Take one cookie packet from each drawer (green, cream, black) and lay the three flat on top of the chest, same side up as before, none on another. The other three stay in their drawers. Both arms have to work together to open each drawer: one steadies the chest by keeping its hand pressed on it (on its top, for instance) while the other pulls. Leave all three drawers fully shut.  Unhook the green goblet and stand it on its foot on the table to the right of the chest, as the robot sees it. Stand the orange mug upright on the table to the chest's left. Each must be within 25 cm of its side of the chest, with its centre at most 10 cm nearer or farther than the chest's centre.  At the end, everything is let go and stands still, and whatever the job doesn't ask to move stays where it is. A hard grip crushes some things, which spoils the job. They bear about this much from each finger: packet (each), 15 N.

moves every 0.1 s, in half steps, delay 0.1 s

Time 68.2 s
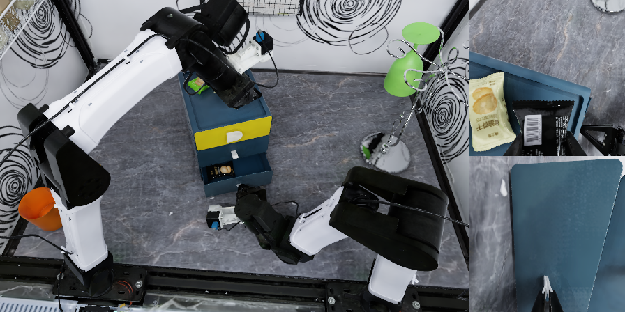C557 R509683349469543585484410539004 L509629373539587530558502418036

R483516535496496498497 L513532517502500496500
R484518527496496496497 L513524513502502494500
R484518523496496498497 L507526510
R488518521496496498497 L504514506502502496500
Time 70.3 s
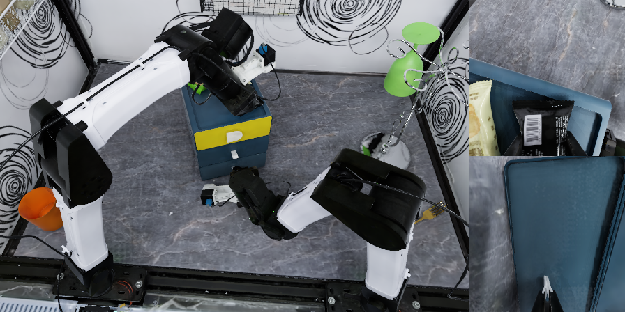C557 R507684360471543585485410540004 L511636374540587530557501418036

R500506498 L493516490494500504500
R500504498 L493516492494500504500
R500504498 L494516494494500506500
R500504498 L496516494494500506500
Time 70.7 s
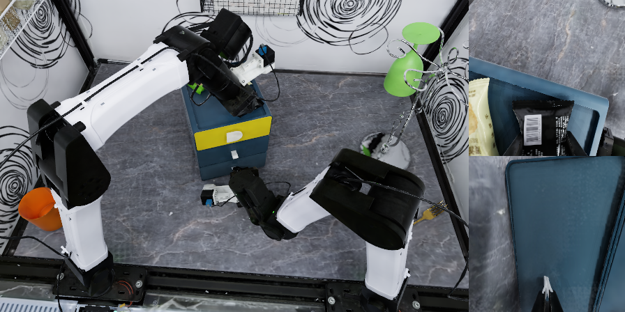C557 R507684360470543585485410540004 L511637373541587529557501418036

L496514494494500504500
L494514496494500504500
L494516496494500506500
L496514494494500504500
L496514496494500506500
L496514496494500506500
R500502498500500500523 L496514496494500506518
R500502498500500500523 L496514496496500504518
R502502500500502500517 L498512502498500504511
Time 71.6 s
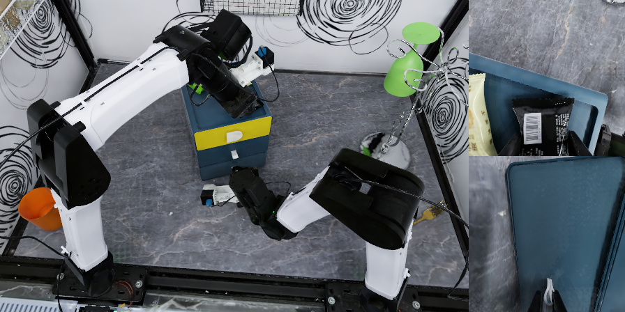C557 R506685360468544584485410542026 L511637372541587526556499417052

R506496504 L497512508
R508492503504506500500 L497512508
R508492505504506498500 L497510508
R521490488502510496500 L494482500498498500500
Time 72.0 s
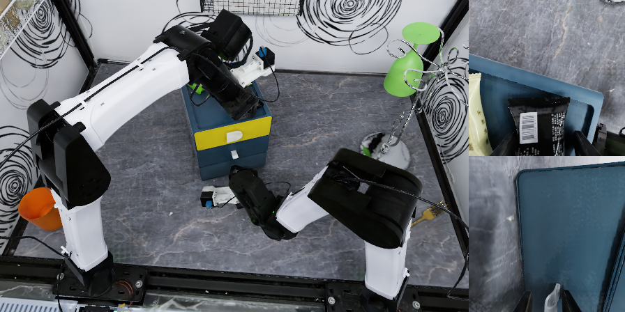C557 R506686360468545584485410542026 L511637372541587526556499417052

R532486472500514494500 L493452492498498496500
R537486457497514492500 L491430487496498494500
R526462446500510498500 L496410504509492485500
R516444443504508506500 L508396525524486474500
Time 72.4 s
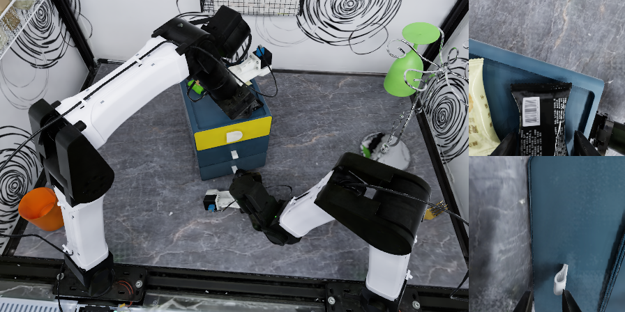C557 R509685356474546585485411543026 L508635370536590523557498418053

R525438464509514515500 L485414519524476476500
R535440491512520523500 L457420509523468480500
R545452513510522523500 L442420498521466482500
R549454518512524525500 L435418493521466482500
